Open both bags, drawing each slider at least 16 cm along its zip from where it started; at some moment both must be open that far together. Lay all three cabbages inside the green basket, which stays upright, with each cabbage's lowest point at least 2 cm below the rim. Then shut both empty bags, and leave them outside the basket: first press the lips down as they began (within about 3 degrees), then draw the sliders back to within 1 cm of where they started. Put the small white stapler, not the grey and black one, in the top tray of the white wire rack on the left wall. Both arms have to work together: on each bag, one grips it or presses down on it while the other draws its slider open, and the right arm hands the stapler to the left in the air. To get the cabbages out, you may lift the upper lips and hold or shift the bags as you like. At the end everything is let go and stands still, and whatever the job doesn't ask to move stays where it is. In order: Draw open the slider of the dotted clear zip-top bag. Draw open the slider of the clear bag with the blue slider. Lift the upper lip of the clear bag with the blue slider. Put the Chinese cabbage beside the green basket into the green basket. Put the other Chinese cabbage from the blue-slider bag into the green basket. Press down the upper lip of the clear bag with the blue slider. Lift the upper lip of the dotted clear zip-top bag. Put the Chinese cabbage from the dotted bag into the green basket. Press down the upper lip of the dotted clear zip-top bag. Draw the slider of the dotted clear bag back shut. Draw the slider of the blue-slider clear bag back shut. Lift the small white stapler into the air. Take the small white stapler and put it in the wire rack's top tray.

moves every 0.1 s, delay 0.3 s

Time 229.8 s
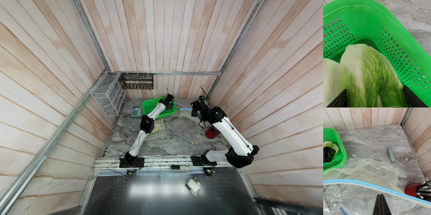C551 R569642360520568570597493479000 L519700421517579559594504467071

R495490521499495506500 L499504507502500497500
R493491517500495506500 L499503507502500497500
R493491514500495506500 L499503507
R494490512501496506500 L499505506
R494490512501496506500 L499505506
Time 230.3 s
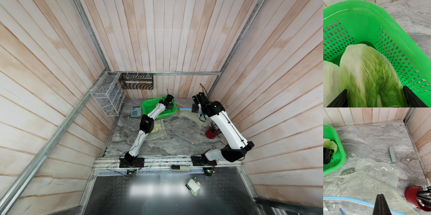C551 R570643367518573566598493481000 L520701421519577561594503467071

R494490512502496506500 L499506506
R494490513502496505500 L499507506
R494490510502497505500 L498507505500501498517
R493489508503497505500 L498507505499501499517
R493489506503497505500 L498507504499501499512
